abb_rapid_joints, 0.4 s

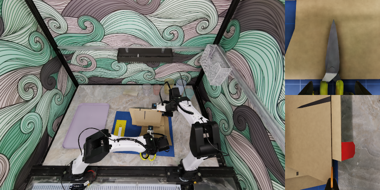R joints 8 95 69 -42 -20 -78, 364 -194 130, 32 40 -86, 95 -6 32, 2. L joints -76 125 91 -49 -27 -72, 172 -106 37, 47 -2 -88, -6 -100 -2, 55. Camera -127 -68 887, 65 1 -76, 1 -100 0
T_ROB_R: MoveAbsJ [8.3,94.6,69.3,-42.5,-20.4,-78.4], vmax, fine, tool0;
T_ROB_R: g_MoveTo 1.6;
T_ROB_L: MoveAbsJ [-76.2,124.9,91.1,-48.7,-26.8,-71.6], vmax, fine, tool0;
T_ROB_L: g_MoveTo 54.6;

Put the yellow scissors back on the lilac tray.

T_ROB_R: g_MoveTo 0.0;
T_ROB_L: MoveAbsJ [-76.1,125.8,89.4,-46.7,-26.4,-72.1], vmax, fine, tool0;
T_ROB_L: g_MoveTo 54.9;
